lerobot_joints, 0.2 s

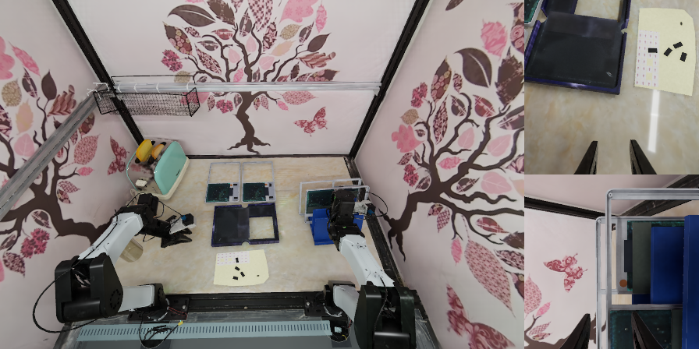R joints -4 63 31 8 16 87, 349 -374 184, 85 -34 -40, -43 -3 -90, 37. L joints 7 77 49 -59 38 85, 222 224 111, 10 -60 -79, -98 -18 1, 28. Camera -127 -62 892, 64 0 -77, -2 -100 -1
{"right_j1.pos": -3.9, "right_j2.pos": 62.6, "right_j3.pos": 30.9, "right_j4.pos": 7.8, "right_j5.pos": 16.3, "right_j6.pos": 87.0, "right_grip.pos": 41, "left_j1.pos": 6.8, "left_j2.pos": 77.2, "left_j3.pos": 48.7, "left_j4.pos": -59.4, "left_j5.pos": 37.6, "left_j6.pos": 85.0, "left_grip.pos": 30}

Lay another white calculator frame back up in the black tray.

{"right_j1.pos": -4.2, "right_j2.pos": 62.8, "right_j3.pos": 30.9, "right_j4.pos": 7.6, "right_j5.pos": 16.7, "right_j6.pos": 87.1, "right_grip.pos": 41, "left_j1.pos": 6.8, "left_j2.pos": 77.2, "left_j3.pos": 48.7, "left_j4.pos": -59.4, "left_j5.pos": 37.6, "left_j6.pos": 85.0, "left_grip.pos": 31}
